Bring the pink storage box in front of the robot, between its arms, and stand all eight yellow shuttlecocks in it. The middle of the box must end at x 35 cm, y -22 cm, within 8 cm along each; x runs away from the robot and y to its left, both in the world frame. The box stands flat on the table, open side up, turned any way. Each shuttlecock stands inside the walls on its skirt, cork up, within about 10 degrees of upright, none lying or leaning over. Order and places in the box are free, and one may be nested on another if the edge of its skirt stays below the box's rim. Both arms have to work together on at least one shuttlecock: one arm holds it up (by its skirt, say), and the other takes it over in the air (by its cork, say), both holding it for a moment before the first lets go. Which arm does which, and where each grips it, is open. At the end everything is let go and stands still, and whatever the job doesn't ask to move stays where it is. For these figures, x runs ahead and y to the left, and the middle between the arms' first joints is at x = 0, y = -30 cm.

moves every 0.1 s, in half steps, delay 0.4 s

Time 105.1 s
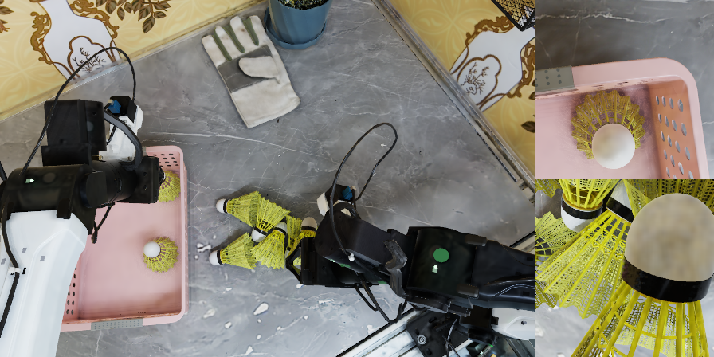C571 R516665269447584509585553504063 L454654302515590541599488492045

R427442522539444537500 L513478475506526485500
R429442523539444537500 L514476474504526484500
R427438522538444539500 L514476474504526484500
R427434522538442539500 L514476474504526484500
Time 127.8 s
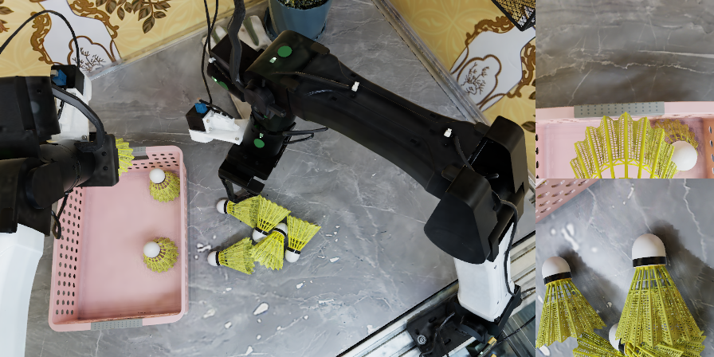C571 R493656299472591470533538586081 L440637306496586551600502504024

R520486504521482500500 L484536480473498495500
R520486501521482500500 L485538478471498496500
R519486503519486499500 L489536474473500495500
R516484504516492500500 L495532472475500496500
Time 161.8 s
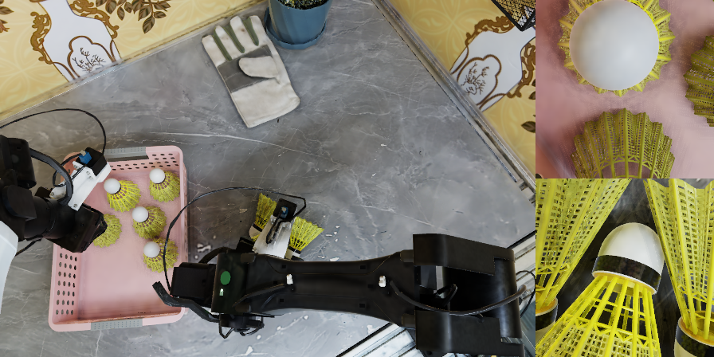C571 R504680274517591537593498464059 L427670286512597519590497457046

L500496500
L500496500
L500496500
L500496500
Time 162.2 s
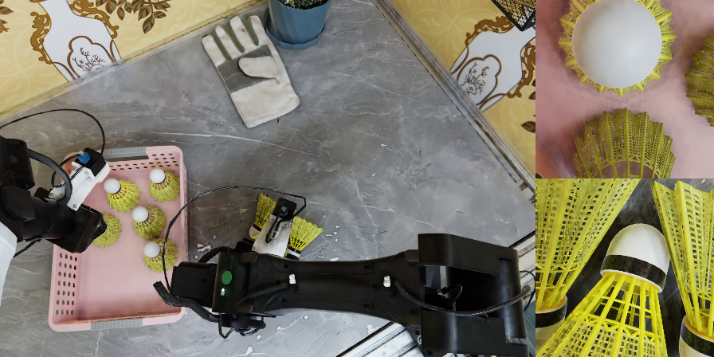C571 R504680274516591537593498464048 L427670285513597519590496457046

R500472500 L498482499
R500442500 L499468497
R500424500504496502500 L497454496502502496500
R504418500506490501500 L496442498506504494500
R512440499513476498500 L498436499508506489500
R513462498518464496500 L503436495509510484500
R511476497524456497500 L511438492508512481500
R505484496527452501500 L518440492507512479500
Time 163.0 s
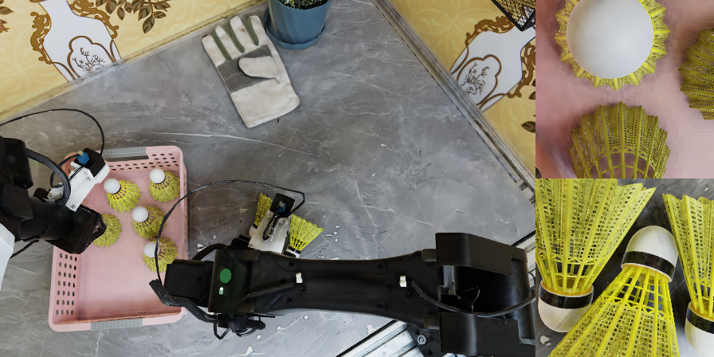C571 R502670274512591539593503465048 L427667285514597519590495457046

R493482501527450505500 L528444490508512477500
R485478503528450508500 L535446489508514477500
R479478505529450509500 L541452488508514477500
R477478501529450509500 L543452491510514478500
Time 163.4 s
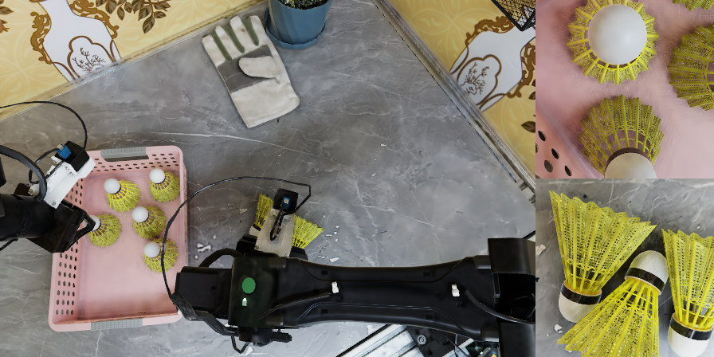C571 R505665274505587548598504482048 L426660285522595522588490454046

R474478502529448509500 L544452490511512476500
R472476501530448512500 L546454491511512476500
R470474502529448513500 L547458489511512476500
R468474501529448513500 L548462487509512475500
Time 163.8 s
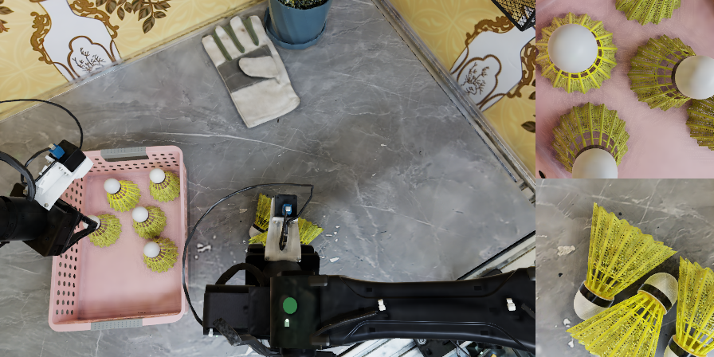C571 R506662275490581558599508507048 L431655283534591522584482448046

R463474501529448513500 L551466486507512474500
R460472499529448513500 L551468485507512474500
R457472500529446513500 L553470485507512474500
R456470501528446515500 L556468485507514474500
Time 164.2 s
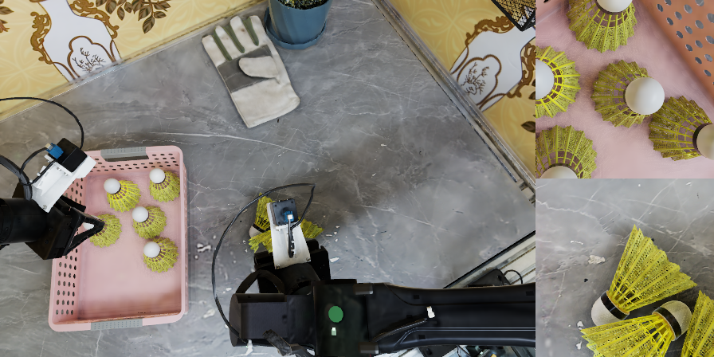C571 R506659276473573563594508532048 L436650283544586526579477443046

R457470500528446515500 L555466486508514472500
R455468499525446516500 L556466485508514472500
R451468494525442518500 L559466484508514472500
R449468493524440519500 L559464484508514472500
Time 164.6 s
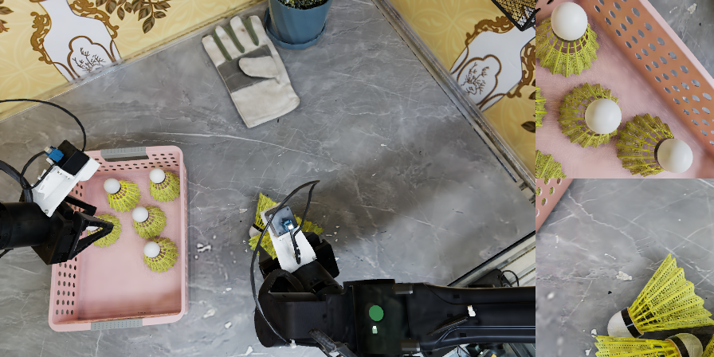C571 R505657277455563563583504555048 L441647281554580526574471439046

R448466490524440519500 L560462485508514472500
R448464488525438520500 L558462486508514472500
R447460485525436520500 L559464484508514472500
R448460483526434523500 L557464483508514472500
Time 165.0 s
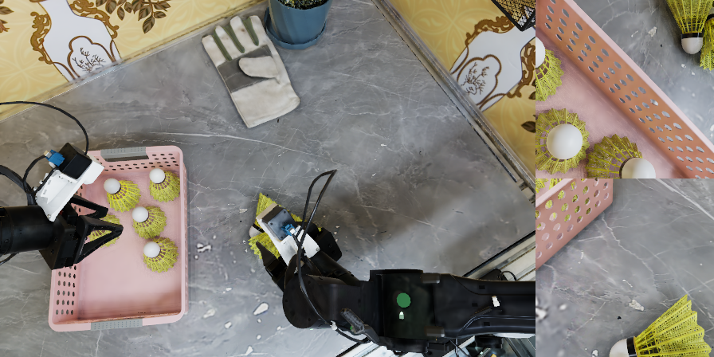C571 R503656279442556559571498571048 L446645280562574527568466435046

R449458481526434523500 L557464483506514472500
R451458478528432524500 L557462483506514472500
R454460475526436523500 L554462484507512474500
R458468473524440519500 L550466484506510476500
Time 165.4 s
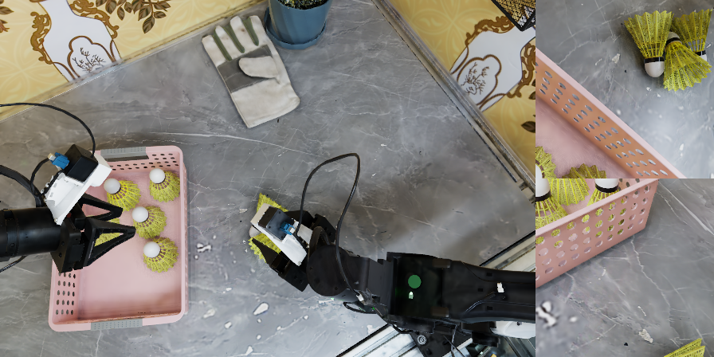C571 R500655282427548548550491586048 L453641279572564526559461429046

R463472471520446518500 L544468485504510480500
R469476470515458515500 L533472488502508483500
R472478471512462516500 L531476489501506485500
R476478473512464516500 L528476490501506485500
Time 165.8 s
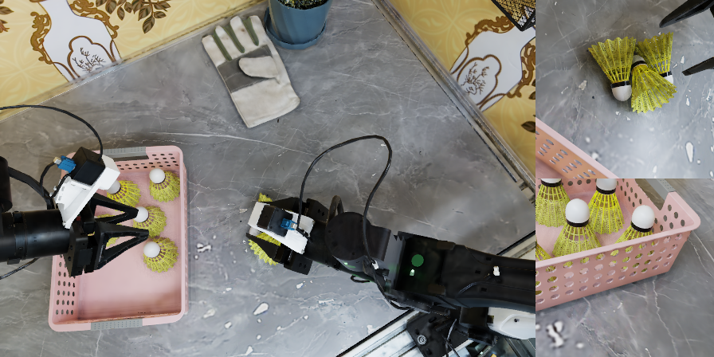C571 R497652284415540534530483594048 L459638278580556524551458425046

R476480481513464514500 L531476489501506485500
R478478481513464514500 L532476488502508483500
R476478481513466514500 L531478489501506485500
R477474479509472514500 L526482489500506487500
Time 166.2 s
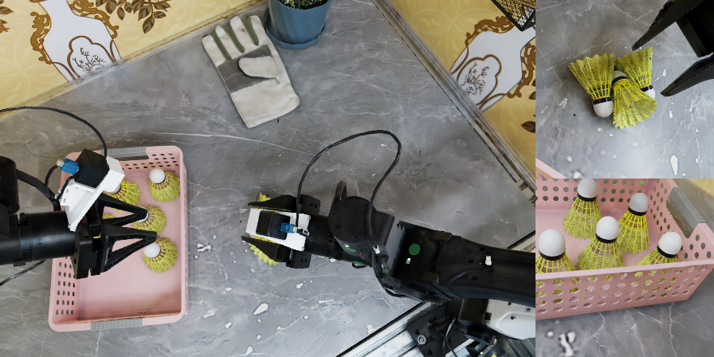C571 R495651283410536525518479596048 L462636277583552523548458423046

R477470479506478514500 L519486490498504490500
R480468482505482516500 L516486491499504493500
R481470485503486515500 L515488492497502494500
R482472488504488514500 L515488492497502494500
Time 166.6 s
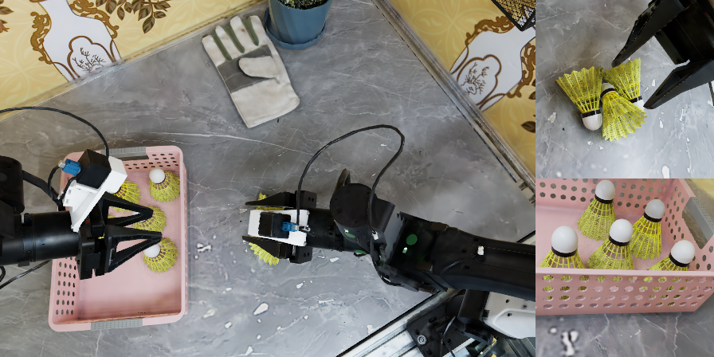C571 R494652283408535516507475597048 L464635277585547522544457421046

R485476490502490513500 L513490493498502495500
R489480492502494510500 L507492495
R494486494502496505500 L502494496
R496494498
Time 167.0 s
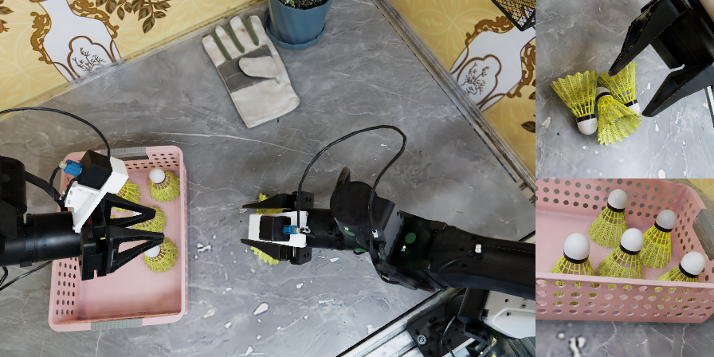C571 R493651281407533513504474597048 L465634276586546521543457421046

hold
hold
R502506501
R502504501
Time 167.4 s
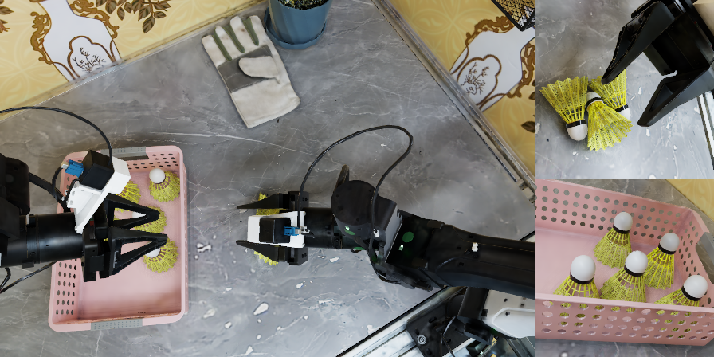C571 R491648281405528509502473596048 L466633275587544520541455421046

R502504501
R502504501
R502504501
R502504501
R502504501
R502504501
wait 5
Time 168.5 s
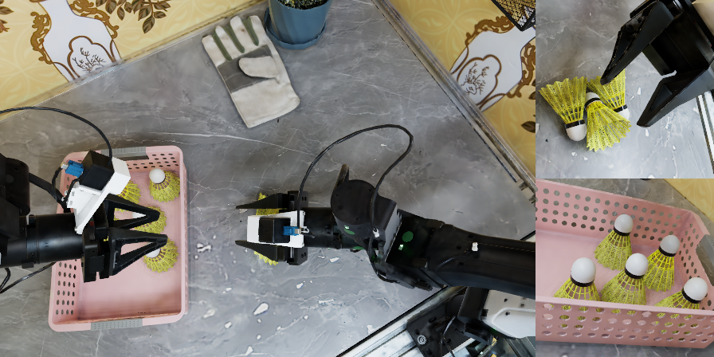C571 R491648280405529509501473596048 L467633275587544520541455421046

R502500501491514500500 L500502496
R504502500481526497500 L499502488
R507502499473536495500 L500504484
R512500502469544495500 L499504481
R515502510467548494500 L496506482
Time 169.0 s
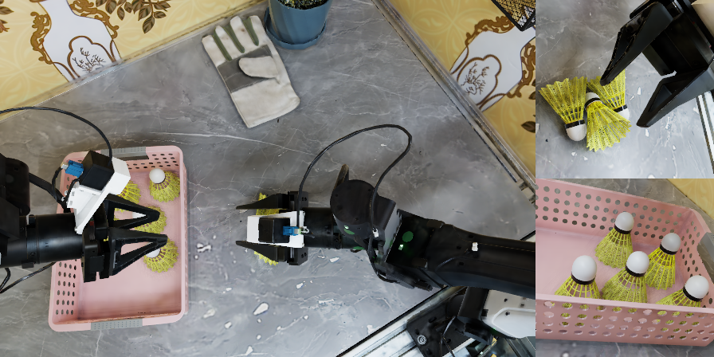C571 R492648281405529510502474596048 L467633275587544520541455421046

R513504514465552493500 L496508482
R514502517465554493500 L493508483
R515502515465554493500 L492508482
R519502515465554493500 L491508484
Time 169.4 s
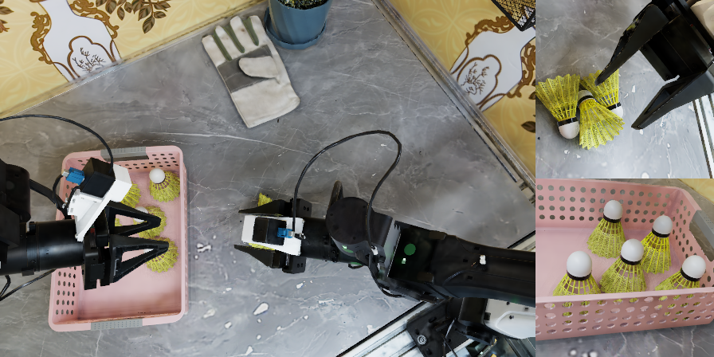C571 R492649279409535521517485597048 L467633272588544520540455420046

R522504514465554493500 L491510484
R523506512465554493500 L491510484
R524508511467554494500 L491510484
R524510511465554493505 L492510482
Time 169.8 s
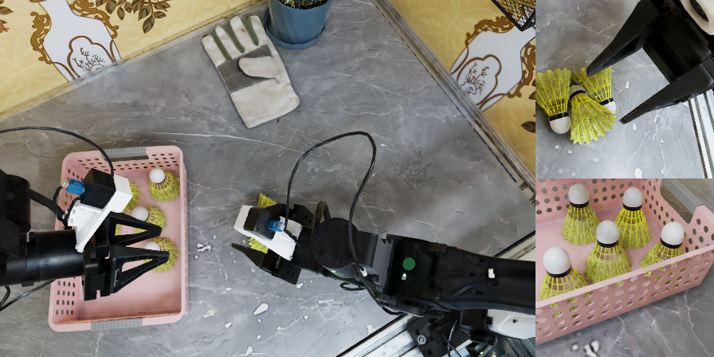C571 R492649279417543535538498592048 L467633269588544520540455420046

R524518511466554491505 L492508482
R525522509465554488506 L492508482
R527524505466552486500 L492510482
R529524504466552486500 L491512479
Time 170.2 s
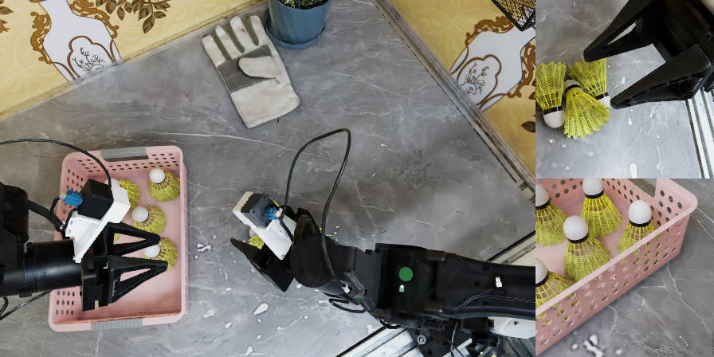C571 R493648279426551545556509582049 L467633267588544520540455420046

R532524504468552487500 L491512479
R533524502469552486506 L491510479
R533522502469552486506 L493510480
R532520499469552486506 L493510478
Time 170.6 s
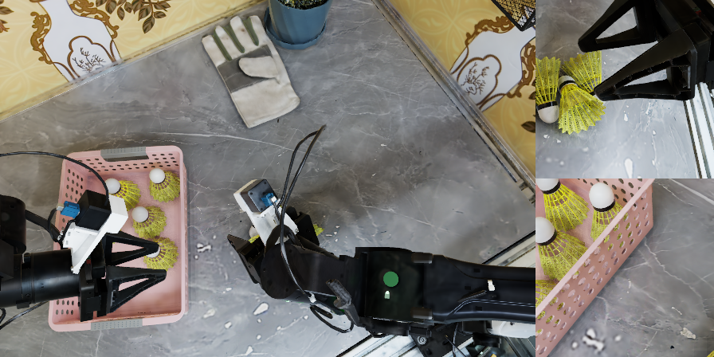C571 R494648280441562551576520562055 L467634264588543520540456420046

R535520498469552486500 L492512477
R538522498470552484505 L493512476
R538522498468550483500 L493512476495498502500
R539524496467550482500 L494512474495500502500
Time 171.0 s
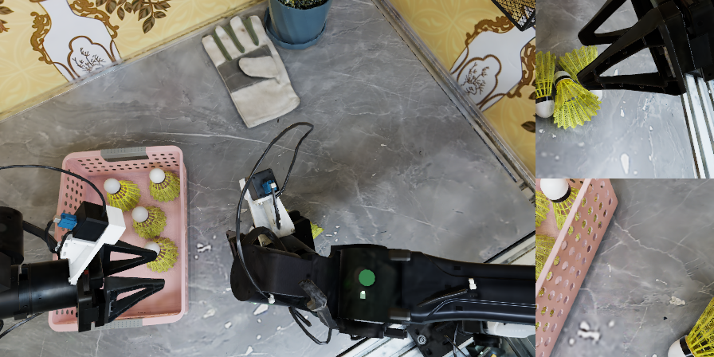C571 R495649280454572552587525542061 L467634261588543521540457419046

R538524493466548484500 L493512476495500502500
R540524494464550483506 L493514476495500502500
R540524494465550481506 L494514474493500501500
R540522492465550481506 L494514474493500501500
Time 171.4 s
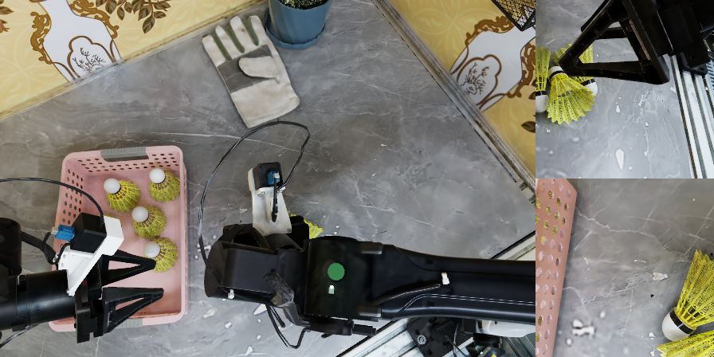C571 R496649279470582549595526515066 L466634258588543521540457419046

R541522490465548481500 L494512474492500502500
R542522489463548480505 L494512474494500503500
R541520488463548480500 L494512474494500503500
R540520485464548478505 L492514473492500502500
